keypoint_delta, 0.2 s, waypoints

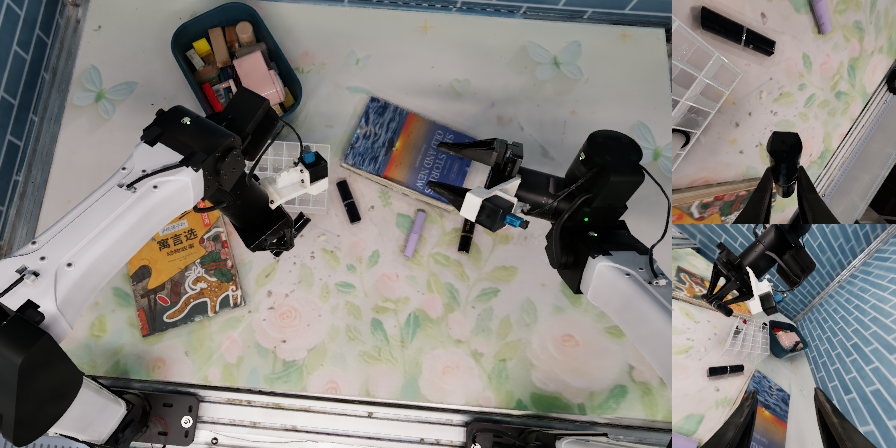R 139 566 210, -93 15 35, 16 -67 72, 49. L -78 648 130, 37 89 -27, 52 -44 -73, 20. Camera 750, 0 97 23, 100 0 0

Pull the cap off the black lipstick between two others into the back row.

R487508499499502494491479483 L496488511551463507560469491
